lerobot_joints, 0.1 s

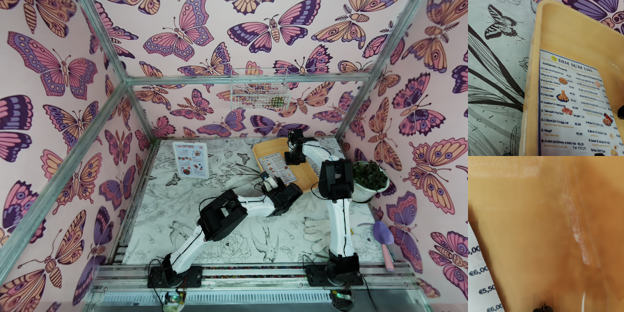R joints 7 140 117 -49 4 5, 539 -245 17, 30 -2 -95, 3 -100 3, 0. L joints -61 133 92 -2 -57 -69, 387 -104 80, 92 7 -38, 25 -84 47, 53. Camera -118 68 880, 64 1 -77, -1 -100 -1
{"right_j1.pos": 7.3, "right_j2.pos": 139.8, "right_j3.pos": 116.5, "right_j4.pos": -49.5, "right_j5.pos": 3.7, "right_j6.pos": 4.7, "right_grip.pos": 0, "left_j1.pos": -61.0, "left_j2.pos": 133.4, "left_j3.pos": 91.6, "left_j4.pos": -1.7, "left_j5.pos": -57.5, "left_j6.pos": -69.1, "left_grip.pos": 58}

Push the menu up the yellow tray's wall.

{"right_j1.pos": 9.9, "right_j2.pos": 142.0, "right_j3.pos": 122.0, "right_j4.pos": -56.2, "right_j5.pos": 4.9, "right_j6.pos": 7.6, "right_grip.pos": 0, "left_j1.pos": -61.0, "left_j2.pos": 134.0, "left_j3.pos": 91.3, "left_j4.pos": -0.3, "left_j5.pos": -55.7, "left_j6.pos": -68.5, "left_grip.pos": 59}
